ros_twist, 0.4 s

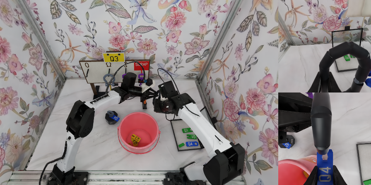R 312 -168 222, 47 20 -86, 1 -97 -22, 25. L 411 -159 217, 2 -97 -25, -100 0 -6, 14. Camera -130 -55 880, 64 0 -77, 0 -100 1

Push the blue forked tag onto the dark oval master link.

right_twist: {linear: {x: 0.006, y: 0.001, z: -0.001}, angular: {x: 0.01, y: 0.00, z: 0.01}}
right_gripper: {position: 0.000}
left_twist: {linear: {x: 0.001, y: 0.000, z: -0.003}, angular: {x: 0.00, y: 0.00, z: 0.00}}
left_gripper: {position: 0.000}
